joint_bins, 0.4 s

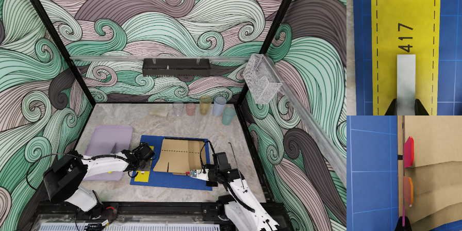R joints 11 47 20 -40 -20 -76, 164 -215 52, 31 41 -86, 95 -5 32, 1. L joints -48 91 44 -27 -15 -44, 232 109 23, 37 -2 -93, -5 -100 1, 18. Camera -127 -68 887, 65 1 -76, 1 -100 0

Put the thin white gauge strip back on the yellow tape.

128 130 119 140 128 128 0 128 128 127 129 127 128 32
